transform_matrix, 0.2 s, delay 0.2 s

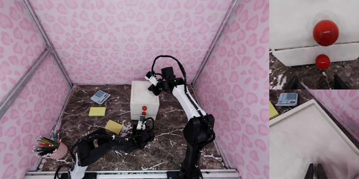R 489 -126 238, 46 55 -70, 79 -61 3, 8. L 316 -64 65, 90 -10 -43, -13 -99 -5, 55. Camera -78 -12 896, 65 -1 -76, -1 -100 0
right matrix: 0.412 0.789 0.456 0.489 0.570 -0.613 0.547 -0.126 0.711 0.035 -0.702 0.238; gripper: 0.008
left matrix: 0.425 -0.128 0.896 0.316 -0.096 -0.991 -0.096 -0.064 0.900 -0.045 -0.434 0.065; gripper: 0.055

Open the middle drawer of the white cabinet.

right matrix: 0.486 0.774 0.406 0.483 0.586 -0.633 0.505 -0.134 0.648 -0.007 -0.761 0.212; gripper: 0.007
left matrix: 0.385 -0.063 0.921 0.331 -0.050 -0.998 -0.048 -0.082 0.922 -0.027 -0.387 0.114; gripper: 0.058
